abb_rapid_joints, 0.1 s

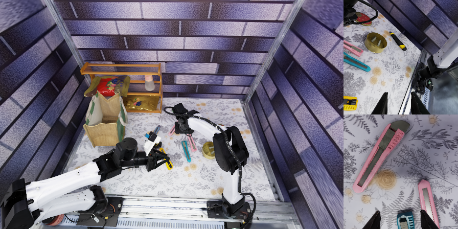R joints 32 114 87 -45 9 27, 392 -89 77, 34 3 -94, 6 -100 -1, 48. L joints -52 58 34 2 23 -27, 160 -3 212, 22 -91 -35, -74 -39 54, 28. Camera -115 -42 849, 63 3 -77, 3 -100 0
T_ROB_R: MoveAbsJ [32.1,113.6,86.8,-45.1,8.7,26.6], vmax, fine, tool0;
T_ROB_R: g_MoveTo 48.0;
T_ROB_L: MoveAbsJ [-51.6,57.9,34.0,1.6,23.2,-26.7], vmax, fine, tool0;
T_ROB_L: g_MoveTo 28.2;

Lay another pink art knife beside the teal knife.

T_ROB_R: MoveAbsJ [38.2,132.5,113.4,-59.5,19.9,59.0], vmax, fine, tool0;
T_ROB_R: g_MoveTo 55.7;
T_ROB_L: g_MoveTo 28.7;
